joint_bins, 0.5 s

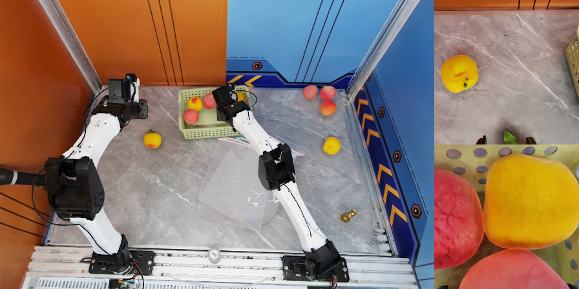R joints 30 164 155 -48 25 21, 598 -49 33, 64 -13 -76, -3 -99 14, 79. L joints -1 105 84 -25 0 0, 503 298 173, 69 -1 -72, -1 -100 0, 27. Camera -99 -11 933, 51 3 -86, 3 -100 -1

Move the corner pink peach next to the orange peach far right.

128 126 123 131 128 128 182 128 128 128 128 128 128 72
